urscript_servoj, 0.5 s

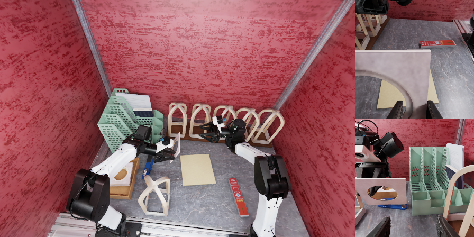R joints 11 119 80 47 -80 7, 442 -53 247, -1 100 1, 100 1 0, 50. L joints -11 89 64 -33 63 54, 307 91 199, 5 -92 -38, -100 -7 2, 25. Camera -78 53 872, 69 4 -72, 9 -100 3
servoj([0.1841, 2.0794, 1.3930, 0.8168, -1.3922, 0.1248]) # right
rq_move(109) # right
servoj([-0.1996, 1.5586, 1.1093, -0.5697, 1.1071, 0.9457]) # left
rq_move(183) # left

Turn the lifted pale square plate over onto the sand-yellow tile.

servoj([-0.2870, 1.6508, 1.0027, 0.3214, 1.2419, 0.3136]) # left
rq_move(255) # left
